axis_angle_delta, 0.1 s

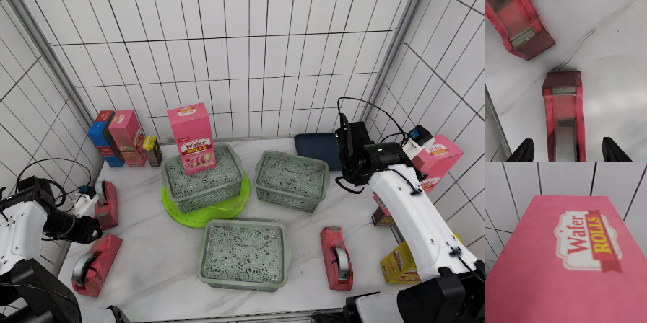R 275 -438 338, 21 -94 -28, -97 -23 3, 61. L 255 425 140, 23 -6 -97, -22 -98 1, 57. Camera -94 -15 818, 66 -2 -75, -6 -100 -2

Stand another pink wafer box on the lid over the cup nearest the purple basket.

right position: 3.5 2.5 0.9; rotation: 0.10 -0.05 0.99 10.4; gripper: 5.0
left position: 0.0 0.0 0.0; rotation: -0.51 0.86 0.03 0.1; gripper: 5.6
